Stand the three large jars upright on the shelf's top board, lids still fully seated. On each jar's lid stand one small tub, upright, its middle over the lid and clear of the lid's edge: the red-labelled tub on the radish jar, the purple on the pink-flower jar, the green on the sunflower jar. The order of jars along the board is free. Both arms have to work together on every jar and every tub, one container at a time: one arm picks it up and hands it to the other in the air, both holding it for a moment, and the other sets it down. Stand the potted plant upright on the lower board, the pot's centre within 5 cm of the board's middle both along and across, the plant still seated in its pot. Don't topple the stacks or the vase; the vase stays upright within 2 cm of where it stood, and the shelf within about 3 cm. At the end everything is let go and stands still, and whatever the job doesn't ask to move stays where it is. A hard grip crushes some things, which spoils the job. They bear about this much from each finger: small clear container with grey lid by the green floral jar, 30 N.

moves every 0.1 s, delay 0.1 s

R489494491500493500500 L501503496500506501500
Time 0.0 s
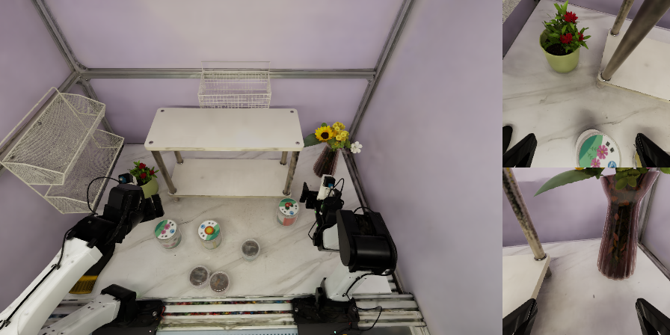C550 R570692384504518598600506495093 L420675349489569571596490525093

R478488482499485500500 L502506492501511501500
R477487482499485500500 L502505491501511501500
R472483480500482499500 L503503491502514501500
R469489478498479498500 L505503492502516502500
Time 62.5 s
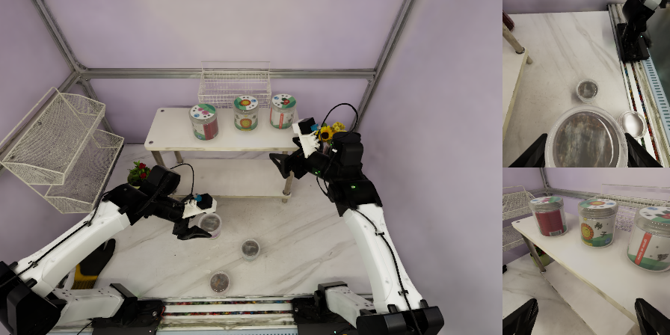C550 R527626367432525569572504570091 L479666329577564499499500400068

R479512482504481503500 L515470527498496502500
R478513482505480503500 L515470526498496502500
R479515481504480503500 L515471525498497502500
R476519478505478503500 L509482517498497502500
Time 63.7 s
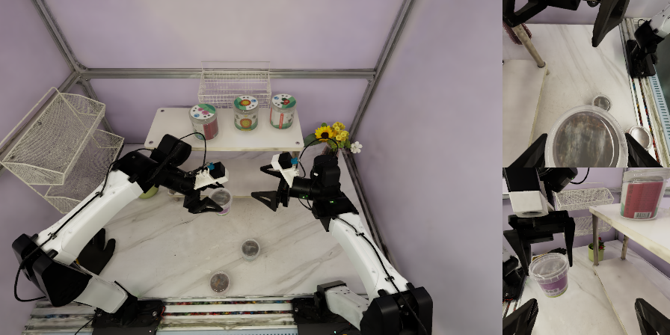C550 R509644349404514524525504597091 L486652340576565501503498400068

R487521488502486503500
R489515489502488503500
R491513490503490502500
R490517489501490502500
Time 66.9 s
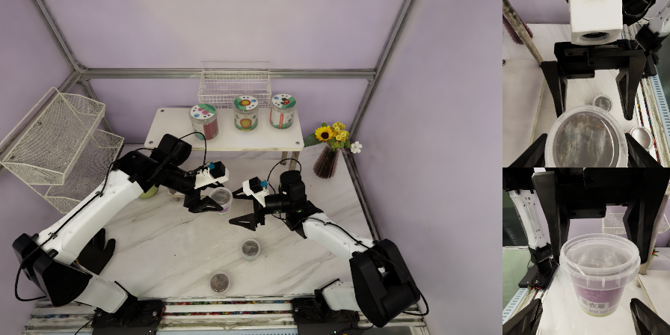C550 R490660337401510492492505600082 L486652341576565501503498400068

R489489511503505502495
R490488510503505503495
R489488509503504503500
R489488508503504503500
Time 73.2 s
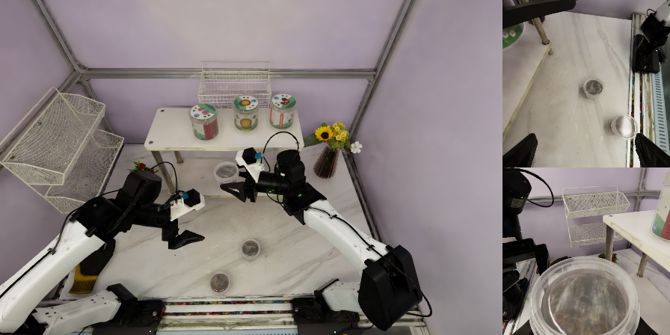C550 R486639352403512521521505598057 L472659324574564519525500403091

R497446523503517502500 L500525495499473501500
R497450524503516502500 L499525496499473501500
R497453526502517502500 L498524497500471501500
R497455527501517502500 L498524498501470501500
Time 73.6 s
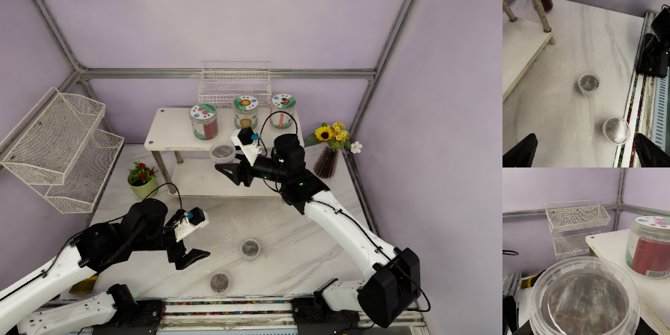C550 R484625358407511534535502594057 L475666316570565529539499408091

R498457525501516502500 L497523498501471501500
R498453525502517503500 L495524499501469500500
R499451524503517503500 L495523499502467500500
R499453523503516503500 L495522499502469500500
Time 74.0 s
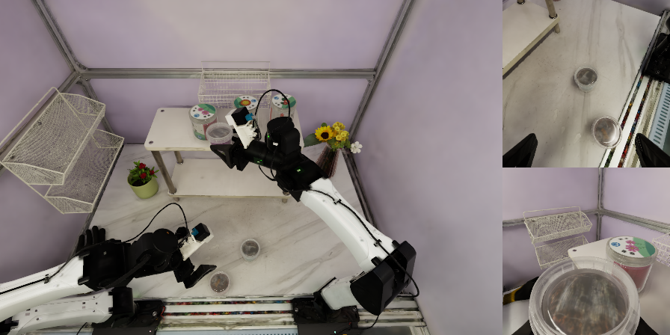C550 R483614365413513548548502588057 L477673308563567539553499415091

R497455526503517503500 L494523499503467500500
R495457530502519503500 L494526497503466499500
R495464527502517503500 L492523499504469500500
R492473531502518503500 L490526497505468500500
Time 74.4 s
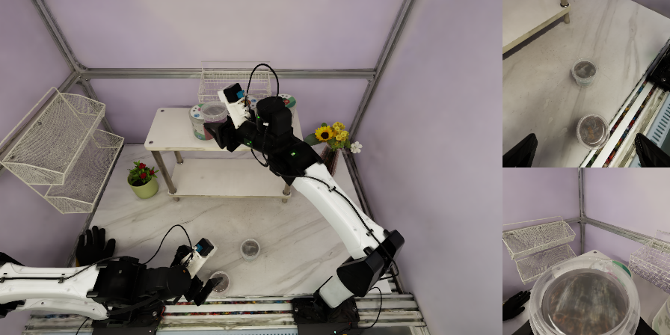C550 R480603373421513560561501579057 L480679301555567549568498427091

R489481535502519503500 L488527496505466500500
R490482530503516504500 L489518498506472499500
R489490529503514504500 L491513498507473498500
R491492527504513505500 L492506499507474496500
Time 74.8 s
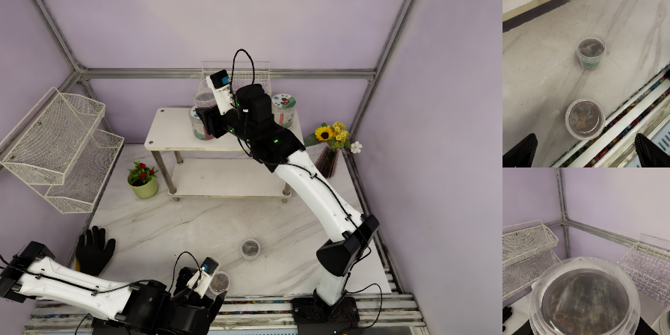C550 R474602382431515571572500570057 L480690295540570559582500443091

R490488526505511506500 L494507496508476498500
R492484519506508507500 L492506501508481499500
R494483515506506507500 L490504504509483499500
R496481512507505507500 L490501505509485500500
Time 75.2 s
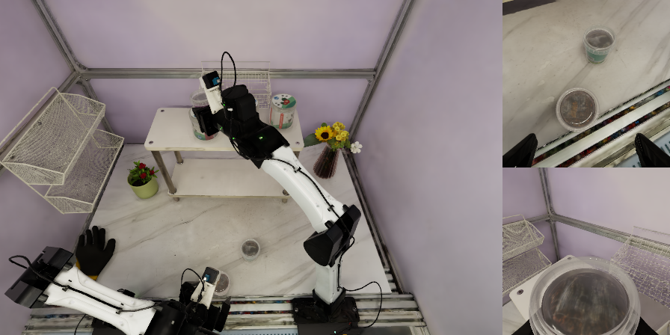C550 R471607389438519577578499563057 L481695290530570565592498460091

R495478510507504508500 L492501503509487501500
R493481510507503508500 L492501504509489502500
R493482509507502508500 L491500505509491502500
R493483509506502508500 L491499505510493503500
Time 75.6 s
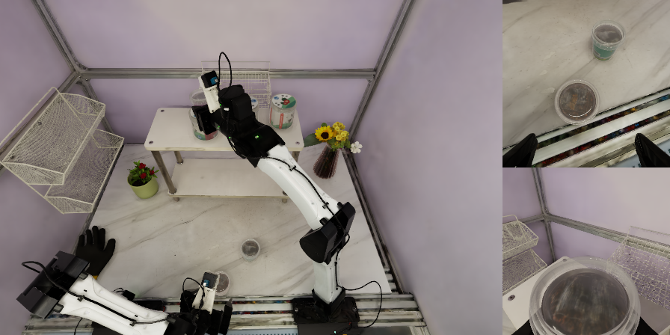C550 R470608392441518579580499560057 L482697287524570567595496470091

R492485509506501507500 L492499505510493503500
R492486510506501507500 L492500505510494504500
R493487508505501506500 L491498507510495504500
R494487506505501506500 L491496509509497504500
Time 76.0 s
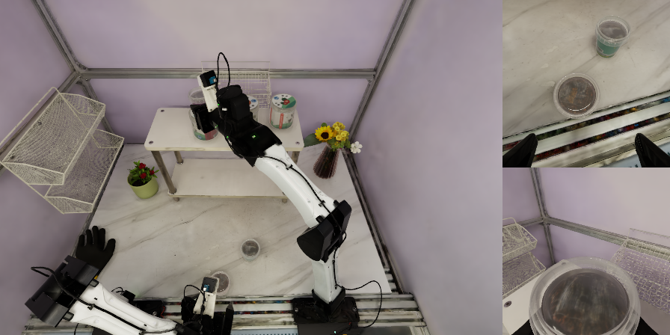C550 R469608394441516579580499560057 L482699285520569569597495476091

R496487504505501506500 L491494510509498505500
R496487503504501505500 L491494510509499505500
R496487503504501505500 L491494510509499505500
R496487503504501505500 L491496511509500506500
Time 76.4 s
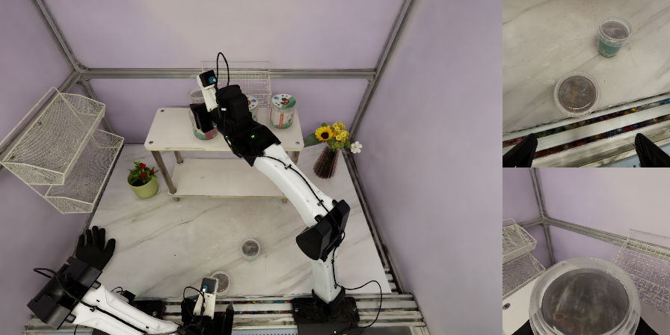C550 R468608394441515580580499559057 L482699285519569570598494479091

R497487503504501505500 L492495510509500505500
R499487501504500505500 L494495508507501504500
R500487500504500504500 L496496505505501502500
R501488499503500503500 L498497503503501501500
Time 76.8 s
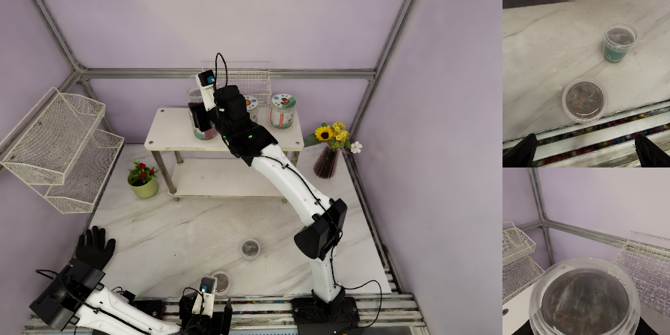C550 R467607395442513580581500559057 L480698287516566574598499479091

R501491499
R501494499
R501496499
hold
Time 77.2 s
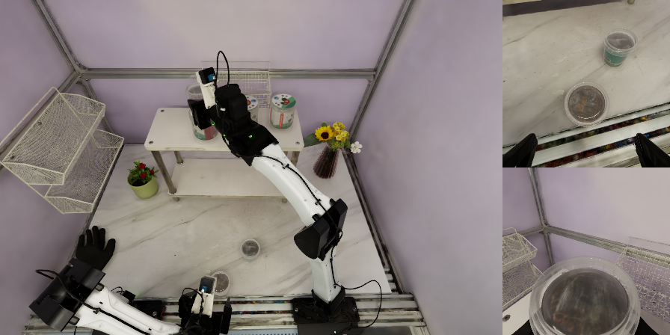C550 R467605395441510580581501559057 L480697288516564575598501478091

hold
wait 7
R501503500 L503511510500499500495
R500506500 L506519518500499500495
R501507499 L507521521500500500495
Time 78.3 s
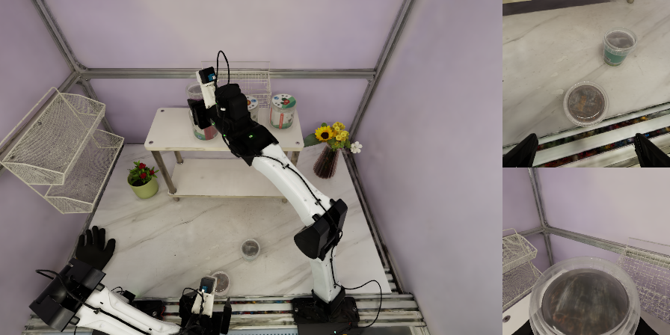C550 R467605395441510580581501559057 L480699289516564575598501478089

R501508499 L509519521
R502503497 L512515516
R504500496 L512512514
R504500496 L511507510
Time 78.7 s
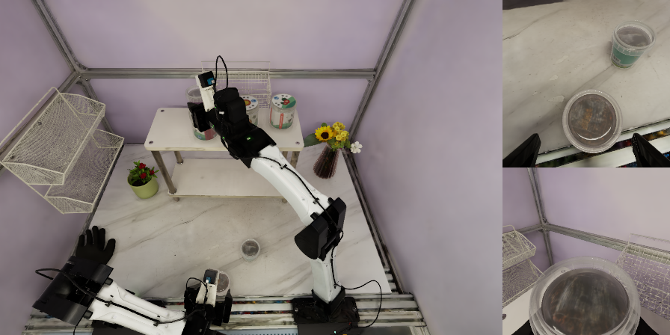C550 R466608396441510580581501559058 L480705295515565575598502479085

R504500496 L509506509
R504500496 L507506509
R504500496 L505507510
R504500496 L504507510
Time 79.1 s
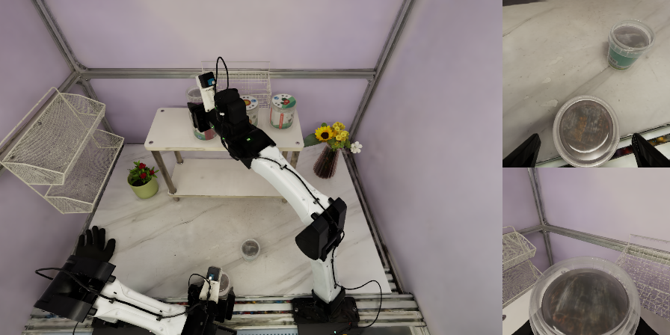C550 R466608396441509580581501559058 L482707297516565574598500478085

R504500496 L504507510
R503500497 L504507510
R502500498 L504505509
L504503506
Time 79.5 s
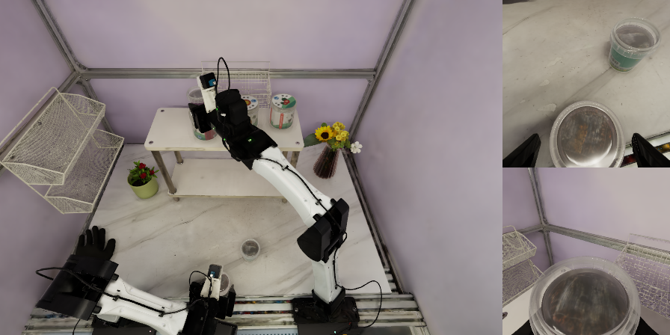C550 R467608395441510580581501559058 L482709299517565574598500478085

L503501505
L502501504
L501501504
L501501504
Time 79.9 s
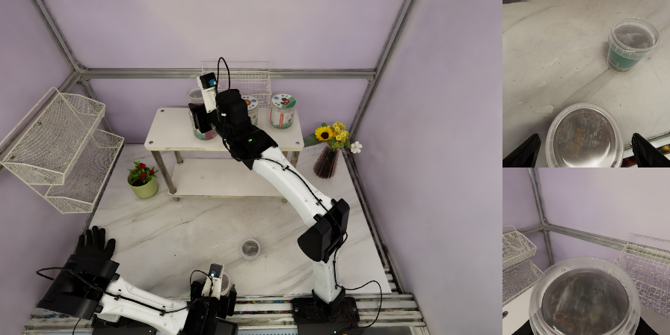C550 R467608395441510580581501559058 L483710299517565574597500477085

L500501504
L500500503
hold
hold
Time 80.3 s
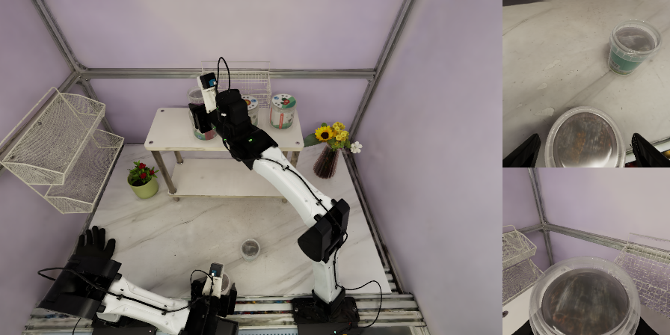C550 R467608395441510580581501559058 L483710300517564575598500478085

hold
hold
R500500500500500500520 L500500500499500500495
R500500500500500500520 L500500500499500500495
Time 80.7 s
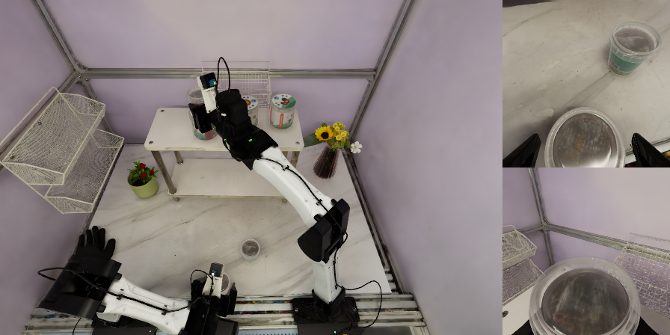C550 R467608395441510580581501559061 L483710301517564575598500478084

R500500500500500500513 L500500499499500500495
L500500499499500500495
L500500499499500500495
L500500499499500500495
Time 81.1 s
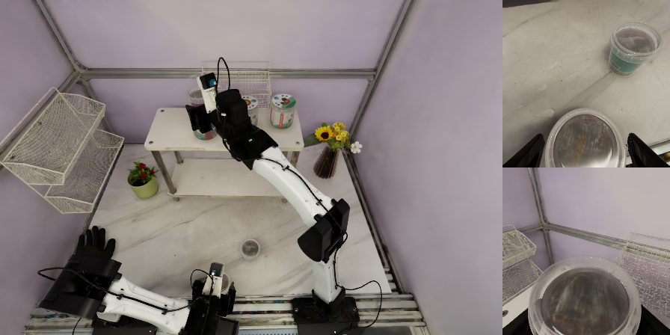C550 R467608395441510580581501559077 L483710301517564575598501478077

L500500499499500500495
L500500499499500500495
L500500499499500500495
L501500499499500500495
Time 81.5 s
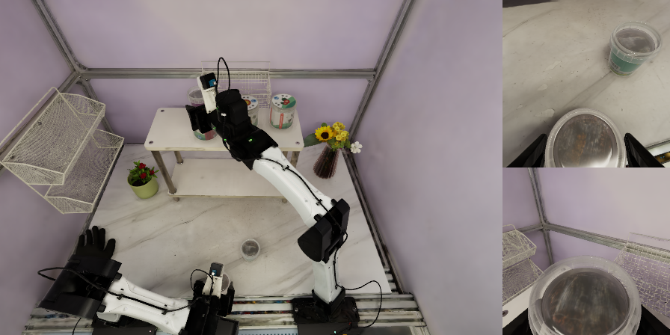C550 R467608395441510580581501559077 L483710301516564575598501478070

L500500499499500500495
L500500499499500500495
L500500499499500500495
R508498488501499500500 L500488498499501500508
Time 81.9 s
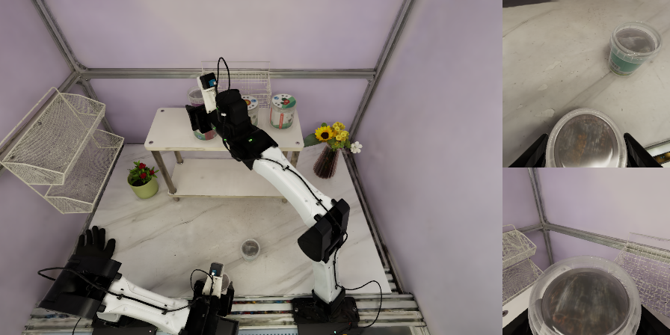C550 R467608395441510580581501559077 L483710301516564575598501478068

R517497476501498500500 L500475497499503500500
R524494465 L499464496499505500500
R517485473503498503500 L502467497500504499500
R516487475504495504500 L505481513500508499500
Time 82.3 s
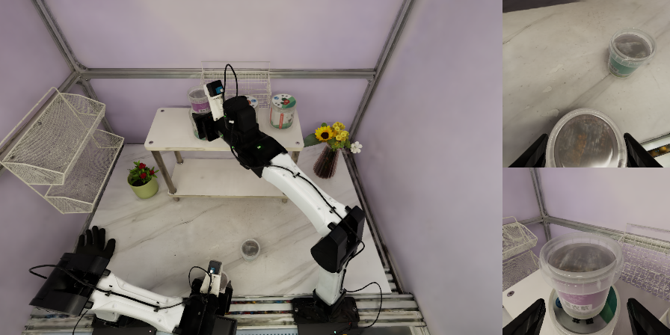C550 R474610388442513580581500559077 L482704300518565574597500476068

R515498476502493502500 L506497528500511501500
R518513472500491500500 L508503540500515501500
R512508480500493500500 L512501528501514499500
R517509484502494501500 L520496518502518497500
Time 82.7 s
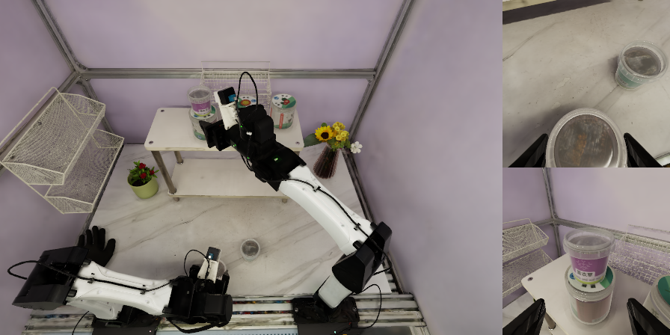C550 R480609378436512576577501564077 L479704310519567572596504471068

R519514486502494501500 L523492513503521495500
R525526484501493500500 L519492517503522494500
R516517490501494500500 L517490514503517494500
R514514489503492501500 L519484508504518493500
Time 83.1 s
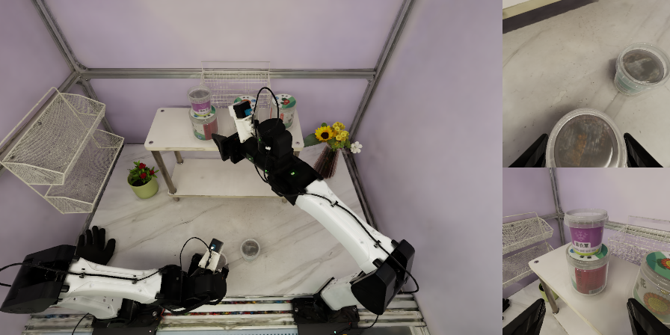C550 R488614372433512573574502567077 L480705316529568568590505457068

R514516487504491501500 L520480504504519492500
R520528483502490500500 L515478506504520491500
R513519488502492500500 L514480504503515492500
R509517486503488501500 L515476505503517493500
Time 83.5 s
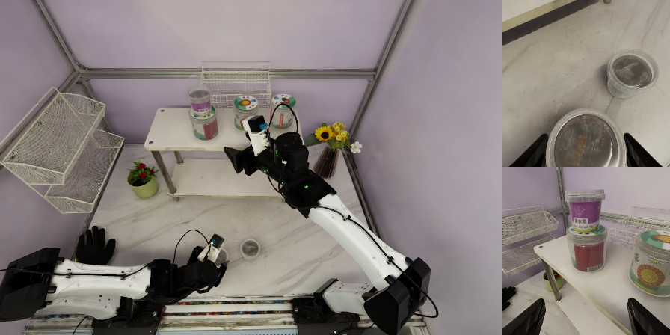C550 R497622366428512569569503572077 L481702319541566563582504443068

R508521483504485501500 L516471506503519493500
R511531480502483500500 L513466509502520493500
R509533477502479500500 L515457511502524493500
R505530474503475501500 L516452512502528494500
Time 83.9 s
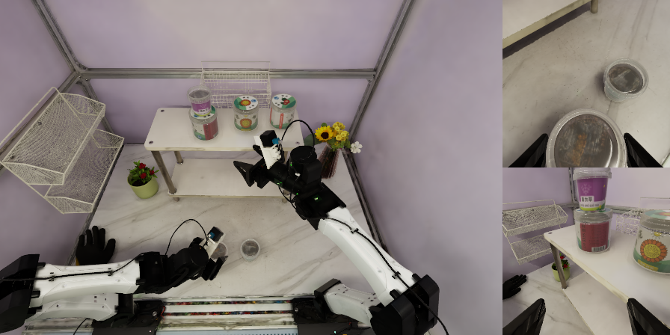C550 R501629362422511561562504579077 L481698322549566557574503433068

R501523478503478501500 L518454509502525494500
R498522477503477501500 L519451507502526494500
R497521476504476501500 L518451506502528495500
R499521479504479501500 L516453507502525495500
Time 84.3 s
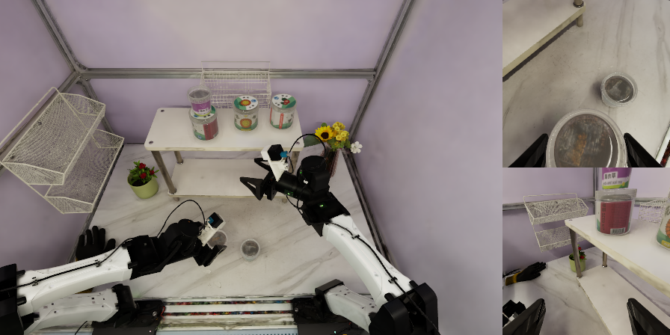C550 R504638355410510543543505590077 L481686328560567544559500419068

R499524479503478500500 L516452509502526495500
R498524478503477500500 L515454507501528497500
R499524480502479500500 L513457507501526497500
R496530480500479500500 L513454508502526496500
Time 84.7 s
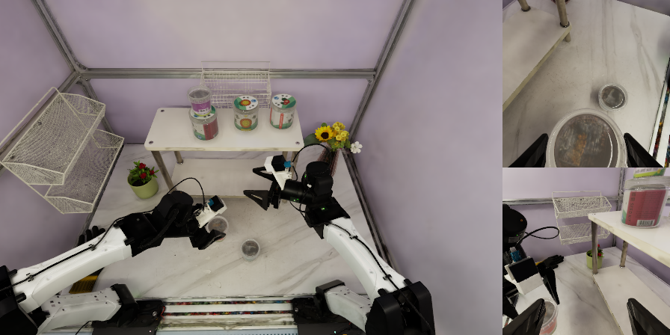C550 R504644349404508525526503597077 L483674334567567532543499410068

R494533479500478500500 L512454506501528497500
R494531482500480500500 L511457506501526497500
R482528485500483500500 L510457506501525496500
R471523487500486500500 L509460503501526496500
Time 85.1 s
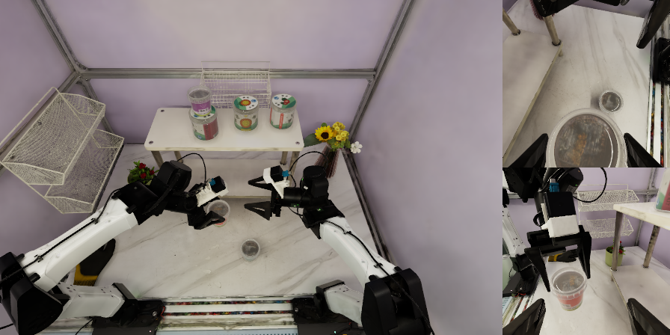C550 R503651344401508510510503599077 L484663339571568519527499404068

R464521489500488500500 L508461503500525497500
R473517493500491500500 L507471500501519496500
R478514501499497499500 L505483493500514496500
R480511504 L504491489499509496500
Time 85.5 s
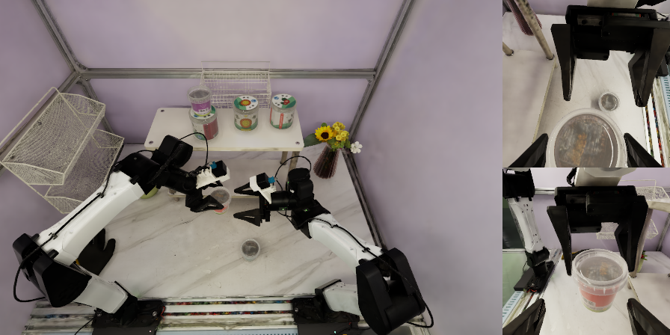C550 R494655339400507496496501600077 L485654343572569506510499401068

R478510504 L506491494500506495500
R479509506 L508488499502505494500
R483507508 L509487501503504494500
R485505508 L509487502503504494500
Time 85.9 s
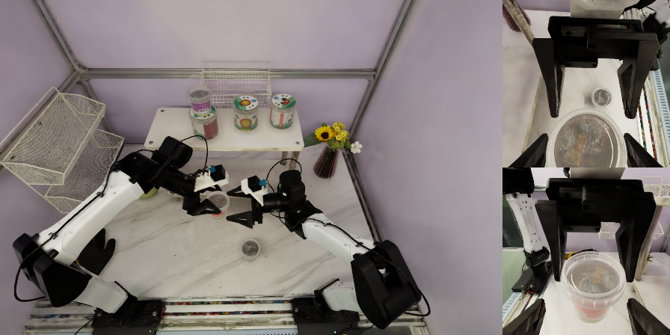C550 R488657338400508495495501600077 L484655340572570502506496400068

R486503508 L508489502502503494500
R487503507 L506493502502502496500
R487504507 L504496502501501497500
R487505507 L502498503
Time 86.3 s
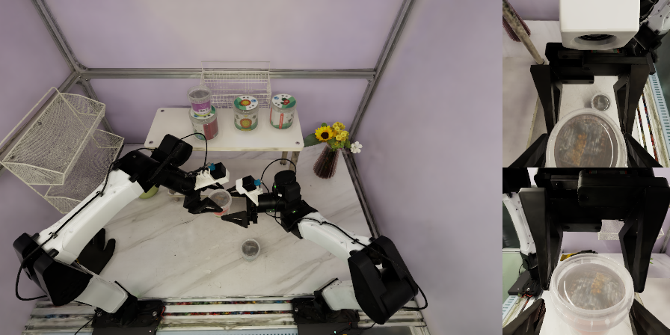C550 R485657338400508496496501600077 L486652340575566500503497400068

R490506507 L501499502
R492505507
R495505506
R495505506
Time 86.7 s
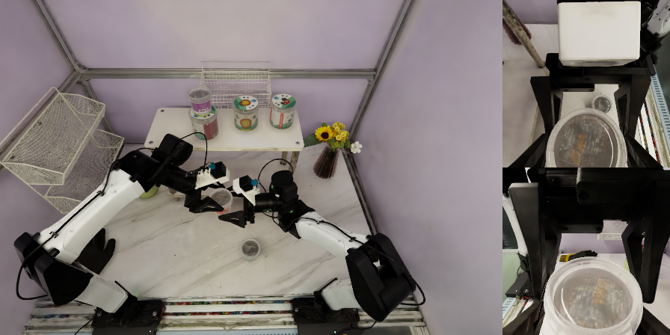C550 R483657338400508496496501600077 L486652341576565500502498400068

R495505505
R495505505
R496505504
R498502502
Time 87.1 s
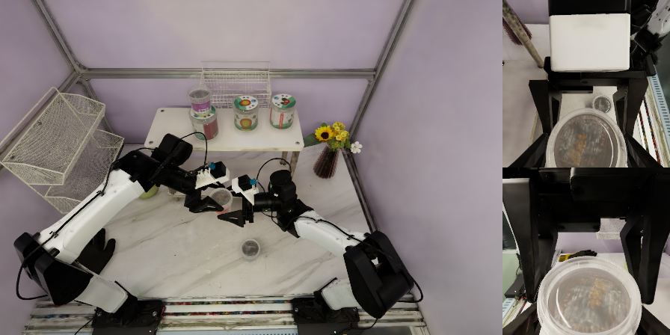C550 R482658339400508496497502600077 L486652341576565501502498400068

hold
hold
hold
hold
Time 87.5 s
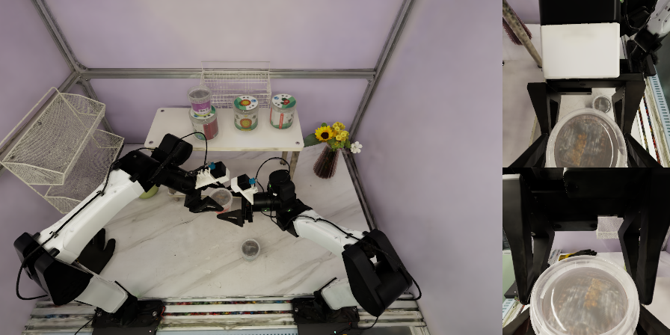C550 R482658340400509497497503600077 L486652341576565501502498400068

hold
R500501500500500500495
R500500500500500500495
R500501500500500500495
R500501500500500500495
R500501500500500500495
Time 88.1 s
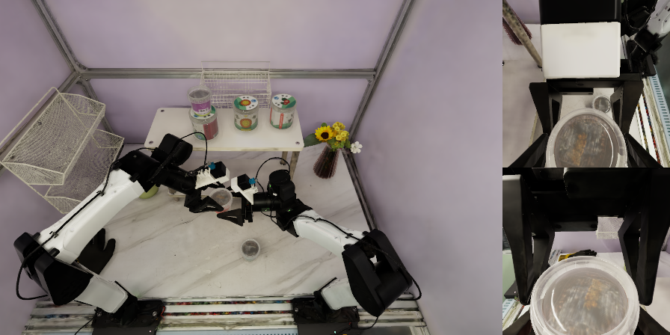C550 R482658340400509497497503600071 L486652341576565501502498400068

R500501500500500500495
R500501500500500500495
R500501500500500500495
R500501500500500500495
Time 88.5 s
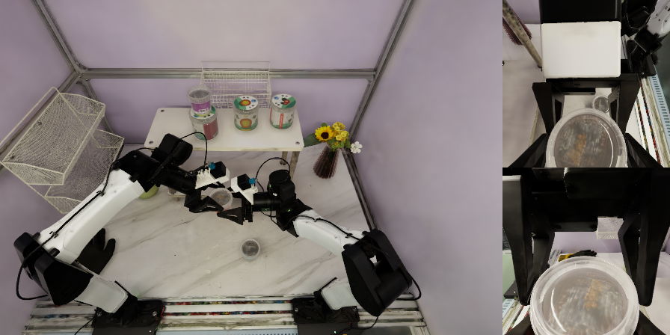C550 R482658340400508497497503600064 L486652341576565501502498400068

R500501500500500500495
R500501500500500500495
R501501500500500500495
R501501500500500500495
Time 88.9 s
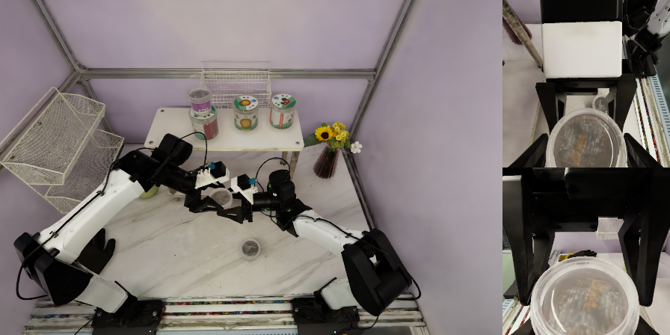C550 R482658340400508496497502600058 L486652341576565501503498400068

R501501500500500500495
R501501500500500500495
R501501500500500500508
hold
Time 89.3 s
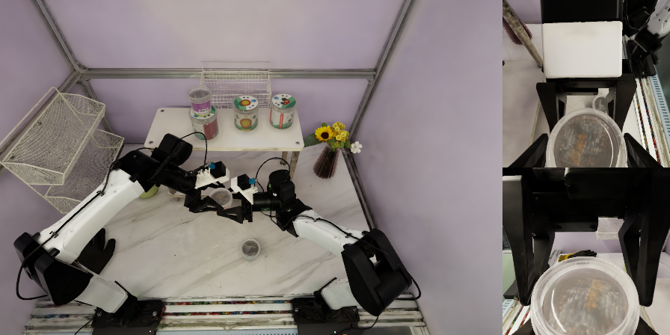C550 R482658340400508496497502600058 L486652341576565501503498400068

hold
hold
L499500500500500501524
R501501500 L498500500500500501524
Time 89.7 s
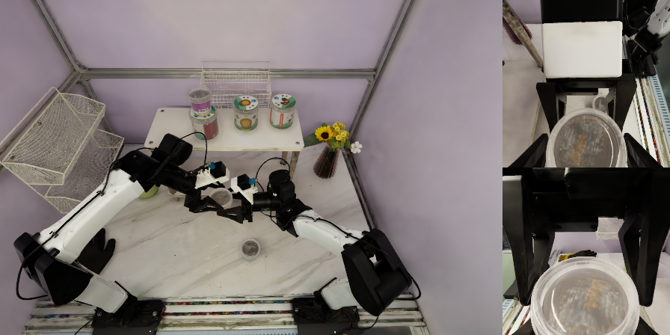C550 R482658340400508496497502600058 L486652341576565501503498400078

R510500500 L484497500500500500514
R520499500 L469494500
R520497500 L469493499
R524484504501504500500 L475497490501501499500
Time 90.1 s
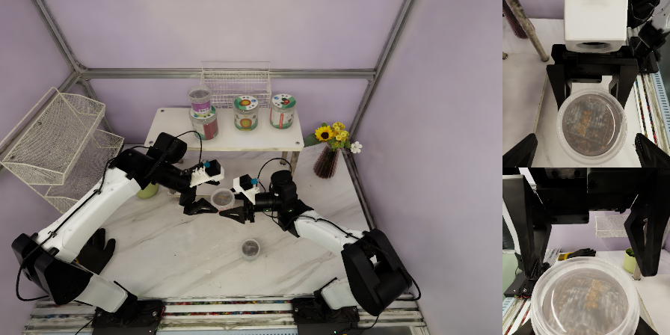C550 R485659341400509498498504600058 L480653343574567503506497400091

R525473507502507501500 L483503483501501498500
R526471508502509500500 L486508483
R525466514502512500500 L492515486499499498500
R523464518500514500500 L500518489500498498500
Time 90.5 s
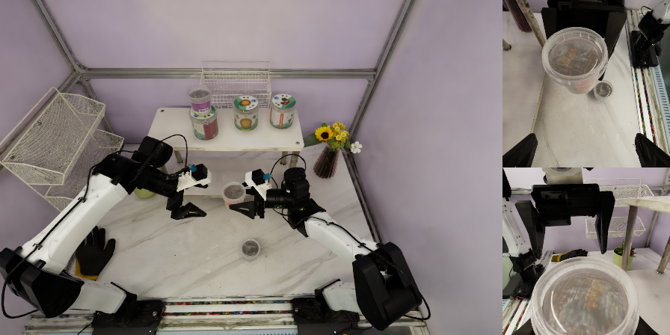C550 R492654344401508506506503600058 L473654340574567505508499400091

R522462521500516500500 L505521489500497498500
R523461522500517500500 L510521491500495498500
R524461523499518500500 L515522493502494498500
R524463523499518500500 L516522496502493498500
